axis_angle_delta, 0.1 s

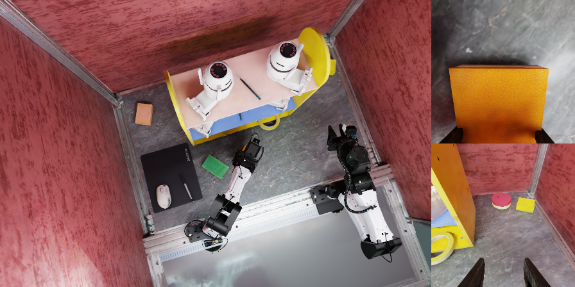R 269 -331 218, 93 -14 -35, -15 -99 1, 38. L 259 44 27, 14 -17 -97, -71 -71 2, 58. Camera 186 209 1328, 14 -4 -99, -29 -96 0

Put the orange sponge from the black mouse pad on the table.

right position: 0.0 0.0 0.0; rotation: -0.13 -0.83 -0.54 0.1; gripper: 3.9
left position: 0.1 -0.1 -0.4; rotation: 0.09 -1.00 0.00 1.3; gripper: 5.8
